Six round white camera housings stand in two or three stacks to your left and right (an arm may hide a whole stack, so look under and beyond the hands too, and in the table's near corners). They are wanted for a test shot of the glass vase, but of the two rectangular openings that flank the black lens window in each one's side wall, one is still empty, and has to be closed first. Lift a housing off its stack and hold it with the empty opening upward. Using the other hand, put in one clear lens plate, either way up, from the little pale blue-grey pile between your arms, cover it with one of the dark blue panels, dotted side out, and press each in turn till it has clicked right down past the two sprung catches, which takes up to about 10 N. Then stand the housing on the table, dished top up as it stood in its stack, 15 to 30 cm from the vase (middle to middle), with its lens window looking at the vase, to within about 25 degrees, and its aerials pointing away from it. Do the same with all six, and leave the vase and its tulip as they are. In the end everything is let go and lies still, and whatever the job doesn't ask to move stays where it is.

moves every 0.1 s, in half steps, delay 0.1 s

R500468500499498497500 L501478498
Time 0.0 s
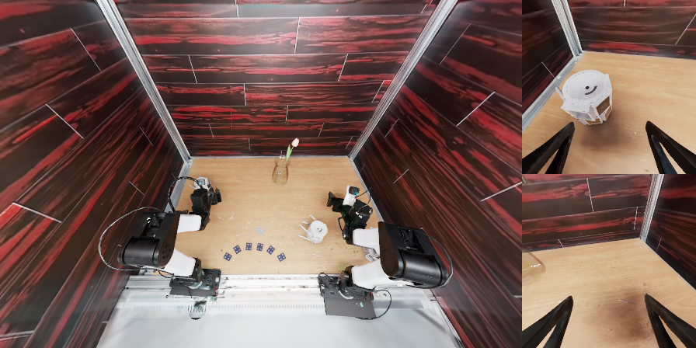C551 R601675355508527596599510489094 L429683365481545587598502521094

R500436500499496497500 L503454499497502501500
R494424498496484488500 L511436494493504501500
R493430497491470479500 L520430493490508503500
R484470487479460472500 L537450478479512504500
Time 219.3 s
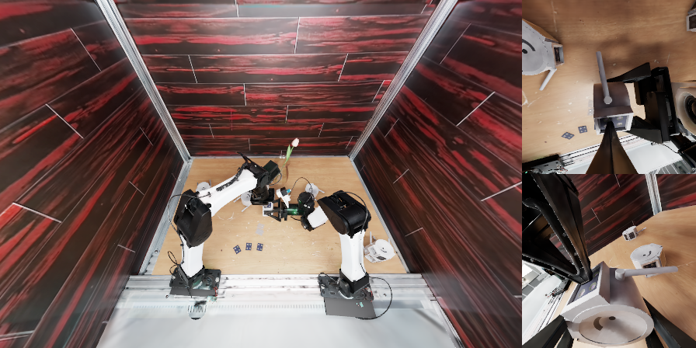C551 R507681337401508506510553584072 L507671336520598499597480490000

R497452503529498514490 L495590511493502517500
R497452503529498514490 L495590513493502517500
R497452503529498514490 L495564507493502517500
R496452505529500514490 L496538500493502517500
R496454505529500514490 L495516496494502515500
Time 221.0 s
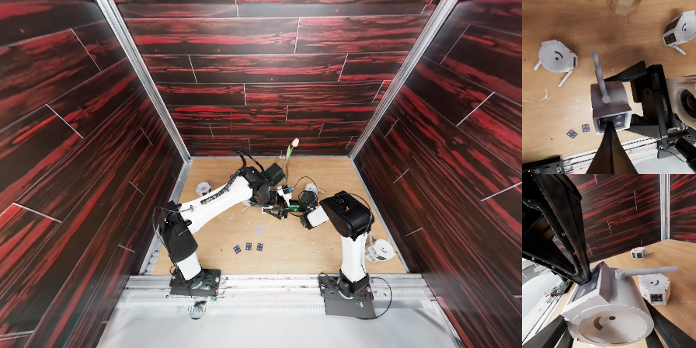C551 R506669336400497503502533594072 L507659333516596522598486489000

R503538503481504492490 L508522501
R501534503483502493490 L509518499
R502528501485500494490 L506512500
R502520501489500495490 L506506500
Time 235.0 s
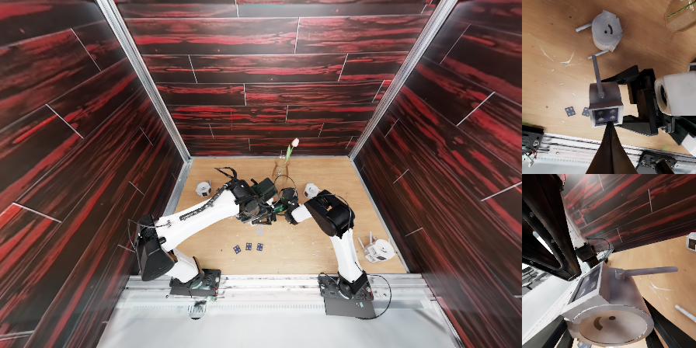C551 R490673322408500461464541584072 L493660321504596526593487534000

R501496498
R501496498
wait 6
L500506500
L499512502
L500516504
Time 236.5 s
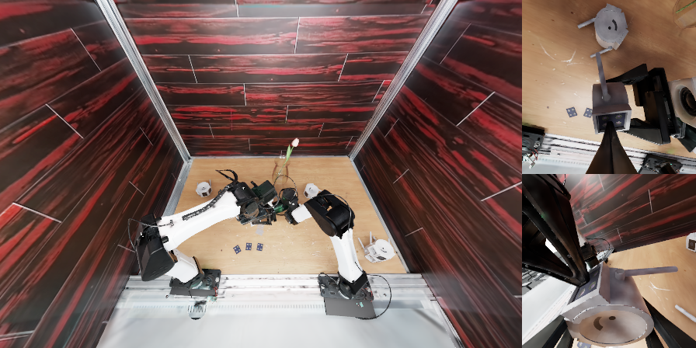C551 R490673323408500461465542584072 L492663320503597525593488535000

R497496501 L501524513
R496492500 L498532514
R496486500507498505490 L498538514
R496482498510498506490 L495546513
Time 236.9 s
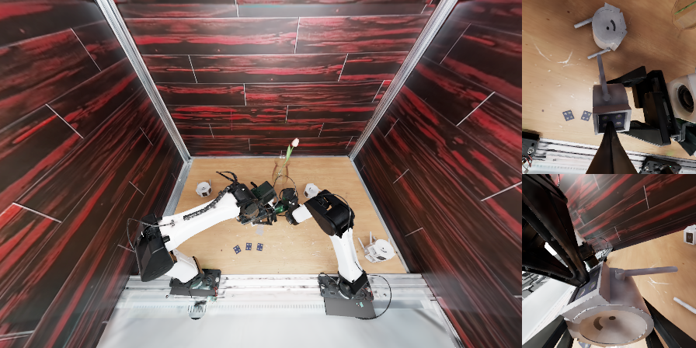C551 R491675323407501463467546583072 L492666322505596527593486535000

R497478497512496507490 L493552512
R496474494512494507490 L491560511
R496472494514494508490 L489568511494502504500
R495470491515492511490 L486576507493502508500
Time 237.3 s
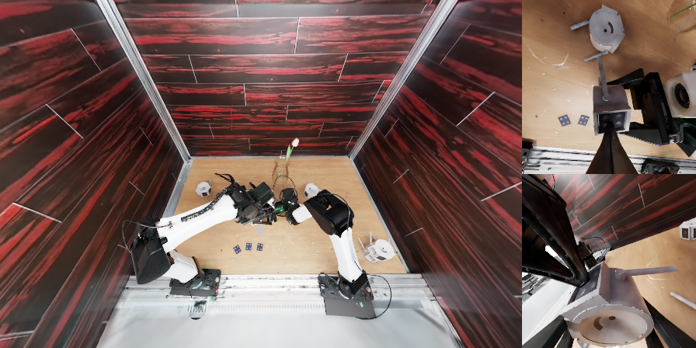C551 R491677325406502465470549582072 L492667323509595530592481534000

R496468490517492511490 L485580505489500511500
R496466488517490511490 L483580504489500511500
R497464486519490512490 L484576502488500513500
R496460483519488512490 L482578501488498513500
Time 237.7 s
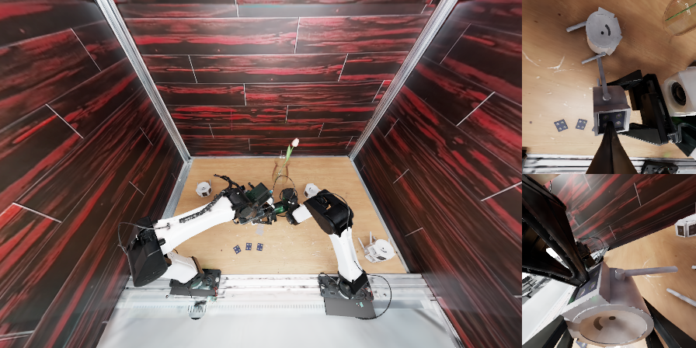C551 R491678326406502467472550582072 L493668325511594532592478533000

R493460480519488512490 L481580499488498513500
R491458479521486513490 L479584498486498514500
R492456477523486514490 L479588498486500514500
R492452477524486516490 L480584496485500515500
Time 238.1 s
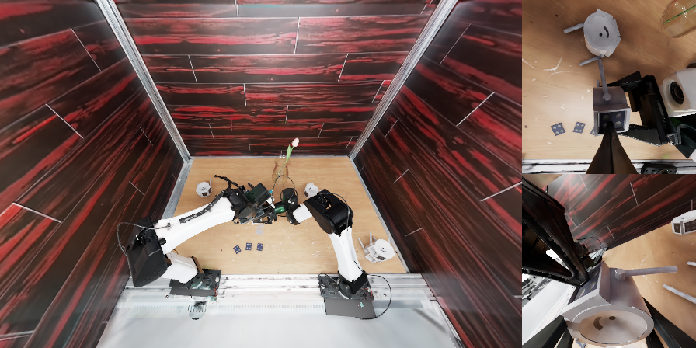C551 R491679327405503468475553581072 L492669326512593533592476533000

R493450475524484516490 L481582494485500515500
R492446473525482517490 L480578492485500515500
R492444473527482518490 L480576490469502511500
R492444471527482518490 L481576488457504506500
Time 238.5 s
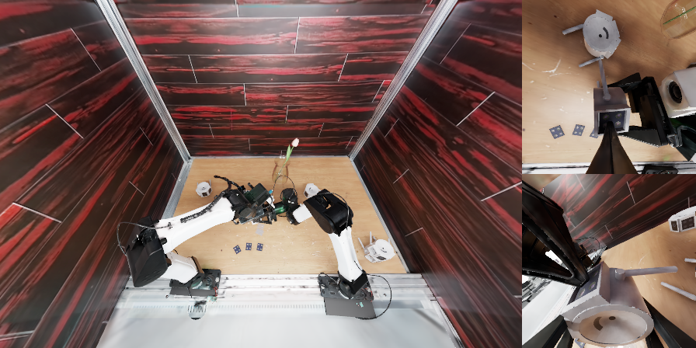C551 R491680327405504469476554581072 L492670326513593533591476532000

R492444471527482518490 L481580484443506503500
R493444469527480518490 L480580479438510503500
R495444465527478518490 L482578475450510506500
R493442465529478518490 L483576474463508511500
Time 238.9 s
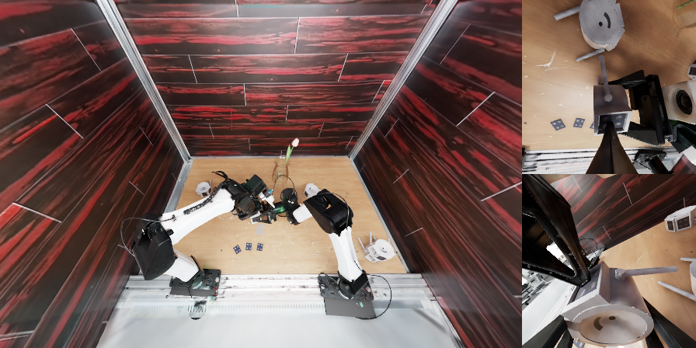C551 R491681328404504471478557580072 L492671327520597515591476535000

R493440465532476522490 L483574474473508513500
R493438465534476523490 L484572476477506514500
R494438467534478523490 L484572476477506514500
R496438468536478523490 L486572477479506515500
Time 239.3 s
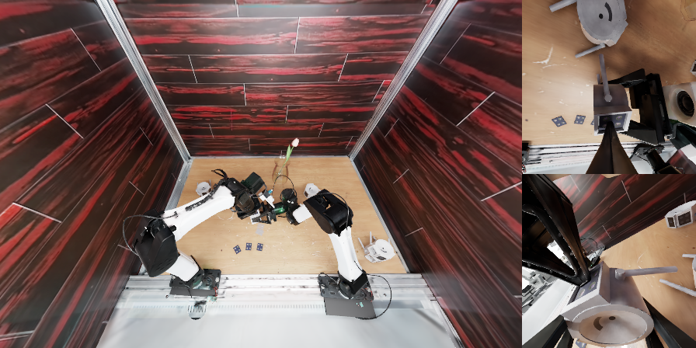C551 R491681327405504470478558579072 L492671327521597513591476535000

R495438470536478523490 L485572479479506513500
R495440470536478523490 L485572479479506513500
R495440470536478523490 L472576467476504521500
R495440470536478523490 L459580457473504528500
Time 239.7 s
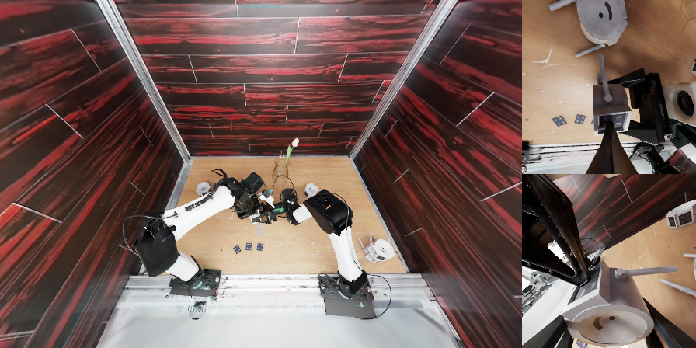C551 R491681327405504470478558578072 L492671327521597513591476535000

R495440470538480524490 L450582449471504534500
R497440471538480524490 L438584440471504540500
R497440475538480524490 L427586436469502544500
R501442481537482521490 L418592432467500549500
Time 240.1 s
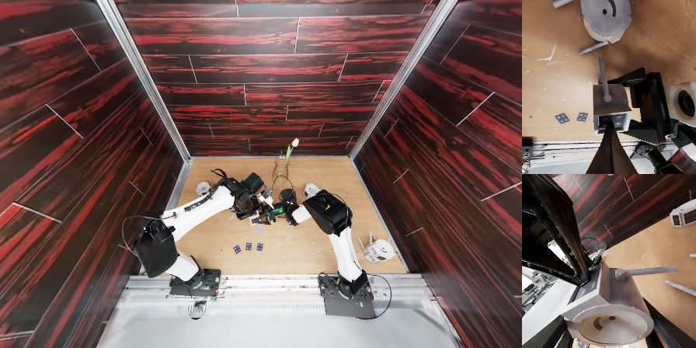C551 R490681325406504467476558578072 L491671325519598511591478534000

R503442486537486521490 L419592439470500548500
R505444493536488523490 L424592443468500545500
R506442496534490523490 L425590446468500545500
R506440496534490523490 L426590448469500544500
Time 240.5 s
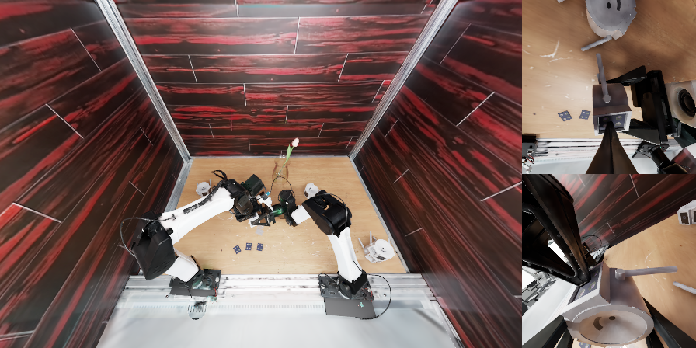C551 R490681324406504466474558577072 L490671323518598510592479534000

R508440497534490523490 L426590448469500544500
R508440497534490523490 L426590448469500544500
R508440497534490523490 L426590448469500544500
R508440497534490523490 L426590448468500545500
R508440497534490523490 L426590448468500545500
R506440496534490523490 L445570460479500537500
R508440497534490523490 L464552472488500530500
R507440499534490523490 L485534485498498521500
R507444499532492522490 L500518500505498513500
R506448500529494518490 L509498504515496515500
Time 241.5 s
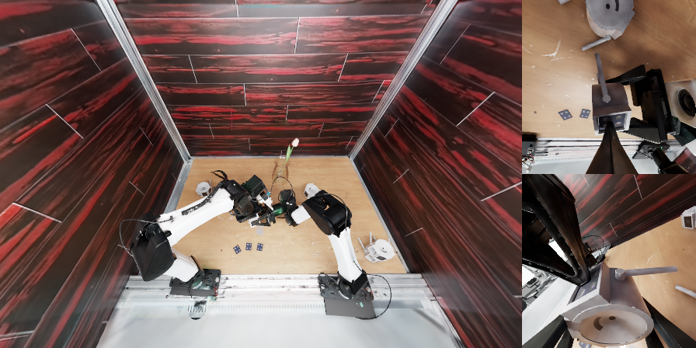C551 R490679323407502463470552580072 L491669322517598513592479533000

R503456503523496514490 L520478508525496519500
R500468506514500508490 L514478508522494520500
R497482507507504505490 L510480508517492516500
R494502510496508498490 L510482508511492511500
